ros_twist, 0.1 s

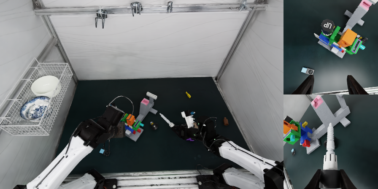R 255 -118 111, 53 69 -49, 44 -72 -53, 30. L 210 192 223, 52 -11 -84, -5 -99 10, 59. Camera -129 82 875, 64 -2 -77, -4 -100 -1

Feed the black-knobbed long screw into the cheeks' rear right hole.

right_twist: {linear: {x: -0.122, y: 0.049, z: -0.012}, angular: {x: 0.27, y: 0.07, z: 0.43}}
right_gripper: {position: 0.017}
left_twist: {linear: {x: 0.000, y: 0.000, z: 0.000}, angular: {x: 0.00, y: 0.00, z: 0.00}}
left_gripper: {position: 0.059}
